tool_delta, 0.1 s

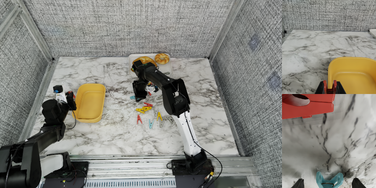R -11 867 569, -26 96 -5, 20 0 -98, 58. L -359 744 496, 3 24 97, 100 -6 -1, 15. Camera 886, 2 83 56, 100 -2 0

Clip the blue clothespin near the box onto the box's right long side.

R504500503499501502501 L500500500500500500485
